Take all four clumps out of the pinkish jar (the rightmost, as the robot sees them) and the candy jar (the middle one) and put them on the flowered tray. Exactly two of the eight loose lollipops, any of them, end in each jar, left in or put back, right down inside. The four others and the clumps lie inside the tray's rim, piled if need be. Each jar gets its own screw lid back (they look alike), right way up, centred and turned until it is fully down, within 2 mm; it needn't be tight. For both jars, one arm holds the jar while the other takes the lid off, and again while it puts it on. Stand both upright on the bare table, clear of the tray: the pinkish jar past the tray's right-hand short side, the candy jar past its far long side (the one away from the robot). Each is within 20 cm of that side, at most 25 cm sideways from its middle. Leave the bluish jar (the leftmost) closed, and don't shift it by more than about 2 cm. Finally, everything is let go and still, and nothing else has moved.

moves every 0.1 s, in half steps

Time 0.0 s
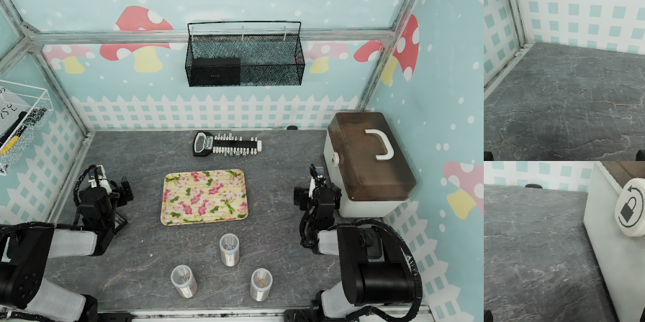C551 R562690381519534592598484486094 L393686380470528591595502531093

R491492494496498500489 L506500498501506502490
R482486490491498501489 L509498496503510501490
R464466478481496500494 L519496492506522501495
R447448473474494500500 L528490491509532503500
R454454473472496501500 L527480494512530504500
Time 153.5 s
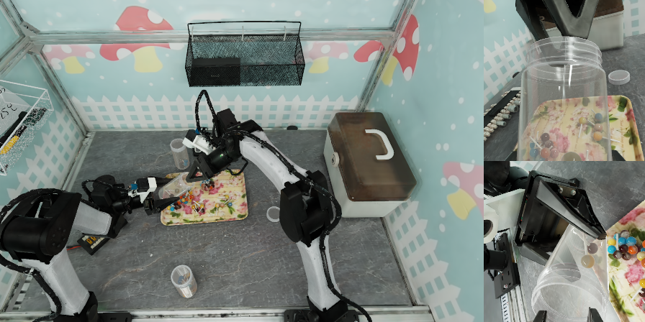C551 R462667368422559480531565569023 L451680370594505534532526409055

R496486500
R498488501
R498490501
R501492502
R501492502
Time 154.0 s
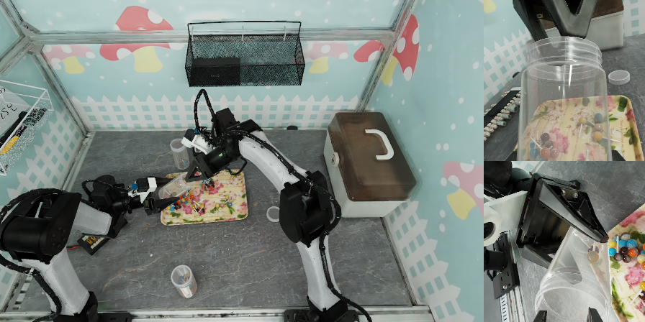C551 R462666368422559480531564570023 L451680370594505534532526409055

R513480501
R524468501
R554466498502496496540
R579470494505490492540
R577478493505490492540
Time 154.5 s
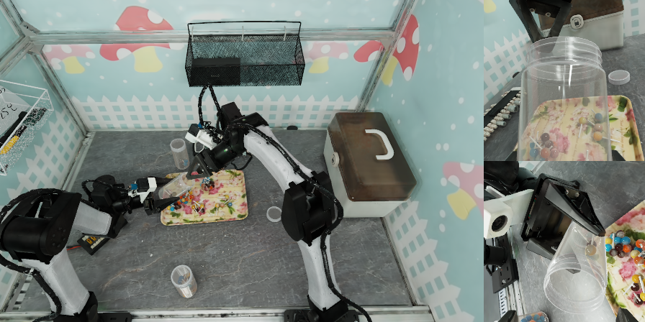C551 R467661370423560481530561573066 L451680370594505534532526409055

R580508487507484488521
R577536479508478483511
R582550476511474481500
R564542478506480484500
R570548479507478481500
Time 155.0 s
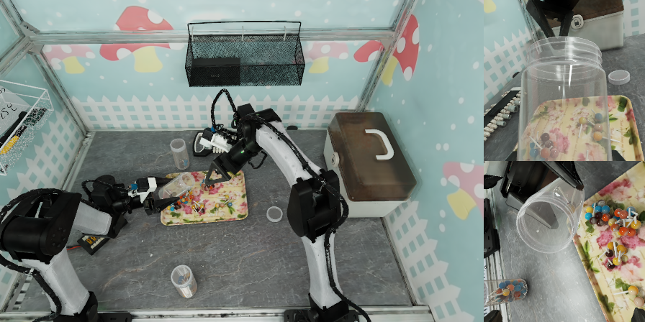C551 R480666370430568479526553581082 L451680370594505534532526409055

R575548480510476482500
R587558479512474478500
R596562479513470475500
R596558479517466475500
R577540479515470479500
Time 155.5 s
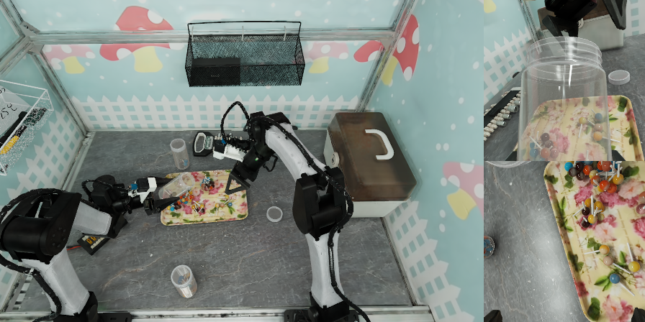C551 R493677369442578477519540590082 L451680370594505534532526409055

R575540475515468476500
R577540476519464474500
R583544477521460470500
R585546481523460469500
R583546484524458468500
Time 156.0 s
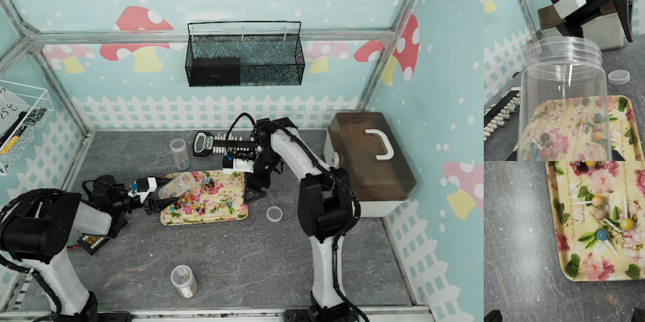C551 R507686367463591480502523597082 L451680370594505534532526409055

R581546486524458468500
R582544490526458466500
R580544491526458466500
R581544493526458466500
R578542495524460468500
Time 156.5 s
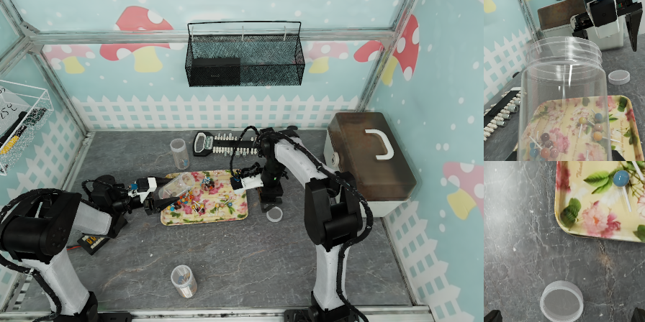C551 R518693366483598489482508598082 L451680370594505534532526409055

R562530496517470475500
R554528498515476479500
R548528497511478481500
R548530490510480482500
R543526489508484483500
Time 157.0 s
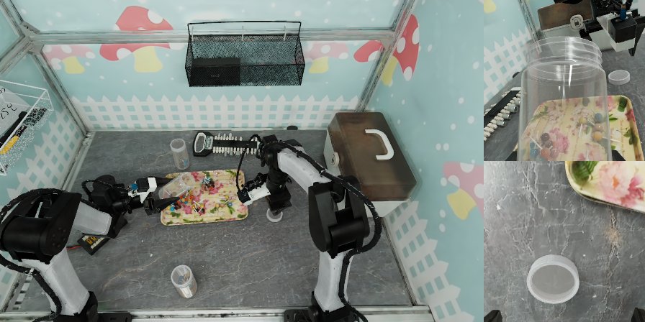C551 R525699367495600498467500594082 L451680370594505534532526409055

R534518490504490488500
R525516491501494490500
R520518487498496494500
R520524483494498494500
R517526479492498495500
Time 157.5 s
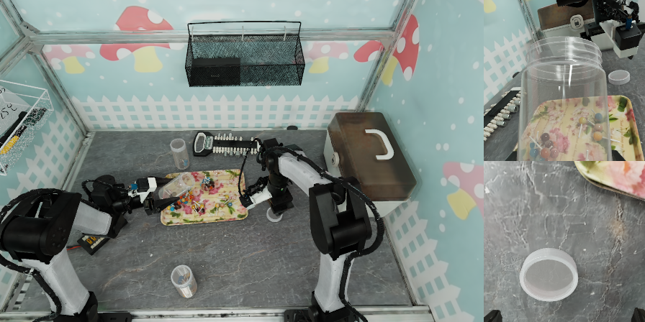C551 R527701368498600503463497593082 L451680370594505534532526409055

R519524481492500495500
R517524479492500495500
R519522478491500494500
R517518479490500495500
R516514477490502495500
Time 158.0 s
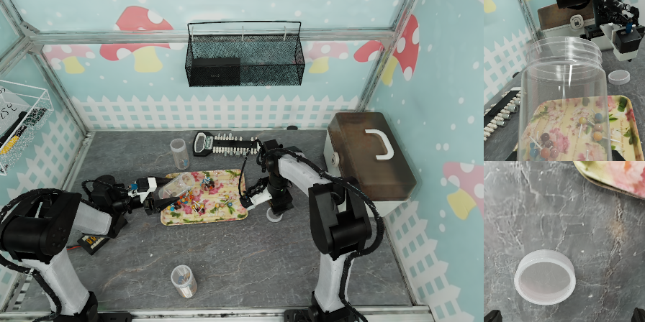C551 R527702369498600504463495593082 L451680370594505534532526409055

R518514476490502495500
R518514476490502495500
R518514476490502495500
R515512479491502497500
R510508482492500498500
R506506487493500497500
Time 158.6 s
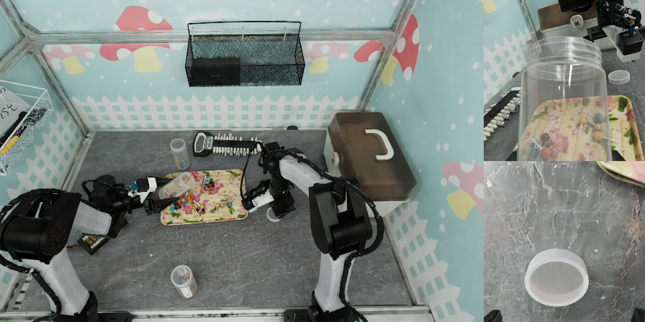C551 R529704367500600501463499593082 L451680370594505534532526409055

R503504491
R501502494
R501502497
hold
hold
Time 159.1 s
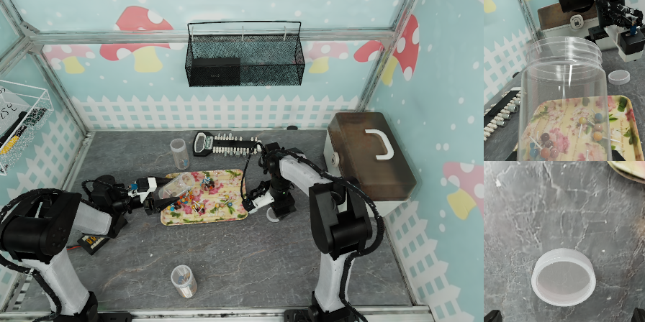C551 R529704366501600500463500593082 L451680370594505534532526409055

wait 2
R501518502503500501500
R501532502
R500530504504500502500
R499528513507500503500
R496526517507500503500
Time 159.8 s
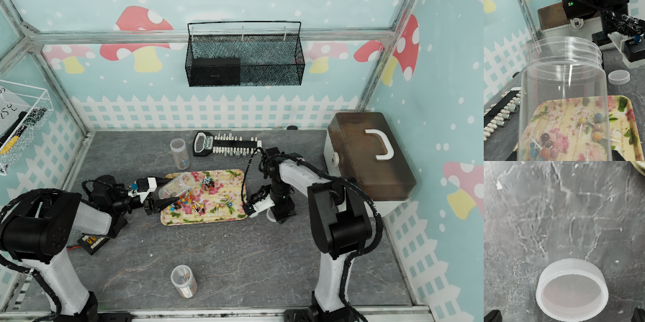C551 R530708364501600499463501593082 L451680370594505534532526409055

R497526514507500503500
R499526513
R499524513
R499522513503500501492
R496522512500500500492
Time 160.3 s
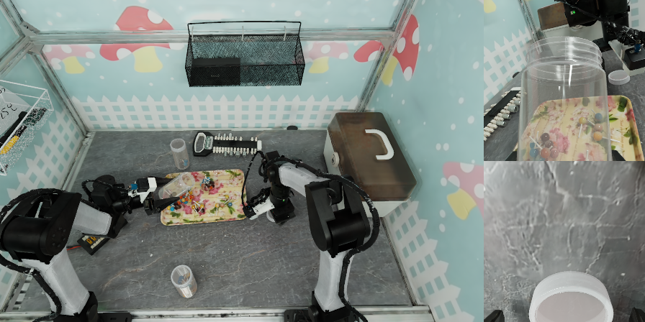C551 R530712364501600500463500593077 L451680370594505534532526409055

R497518509500500500495
R497510509
R496504512
R496502512
R496502512
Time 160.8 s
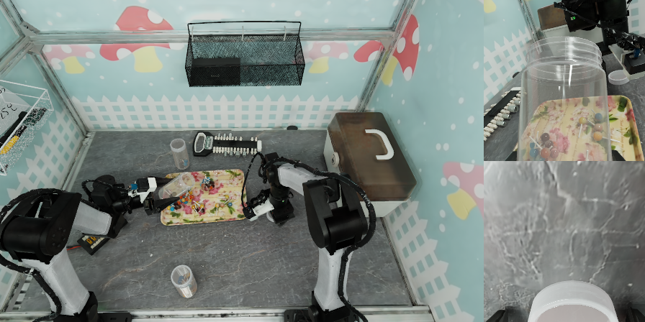C551 R530714364501600499463502593074 L451680370594505534532526409055

R496502512
R497502509
R497502509
R497500507
R499500506
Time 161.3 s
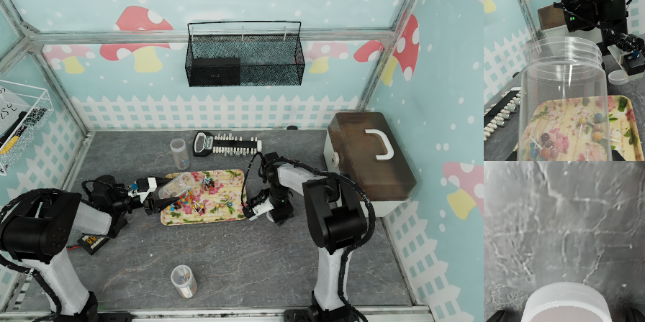C551 R530715365501600500463500593074 L451680370594505534532526409055

hold
hold
hold
hold
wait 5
R500500500498500501471
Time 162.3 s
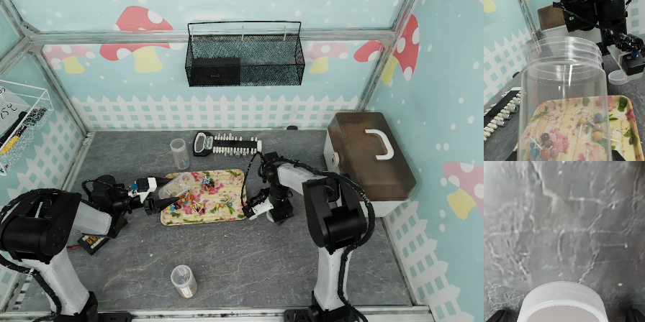C551 R530714366501600500463500593068 L451680370594505534532526409055

R499500498498500501471
R499500498498500501485
R500500496498500501491
R500500496498500501491
R500500496498500501491
R500484496
R500466496
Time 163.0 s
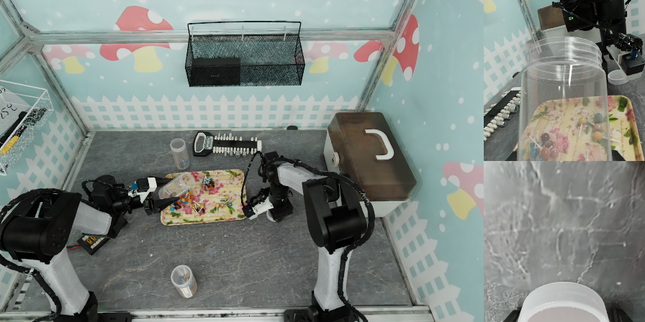C551 R530714366501600500463501593056 L451680370594505534532526409055

R492424498499500510490
R482386502500500519490
R468354502502500532490
R456338495501498545490
R441342486497498550490
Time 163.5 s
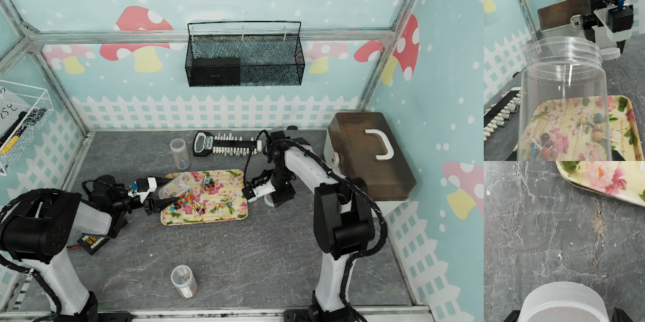C551 R526693370486599503465492593056 L451680370594505534532526409055

R430350476492496553490
R406366473490496554490
R389378472490496554490
R384410472490498547490
R384436475489500538490
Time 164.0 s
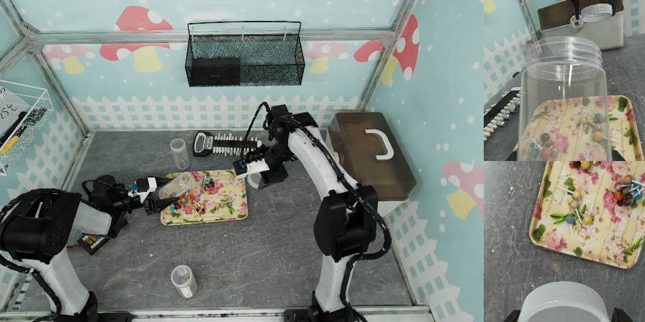C551 R510669370458591503465481592056 L451680370594505534532526409055

R392458480487502532490
R419474488489504524490
R420472495492506524490
R413468499495506525490
R398462501497504528490
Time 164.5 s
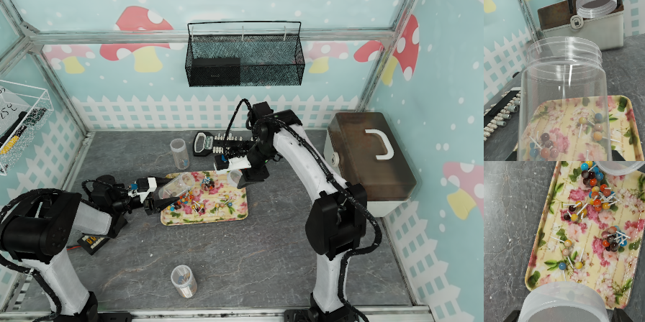C551 R495664368448585498467482593056 L451680370594505534532526409055

R413468502497504525490
R414468503497504525490
R411466505497506525490
R403462508499504527490
R412466504499504524490
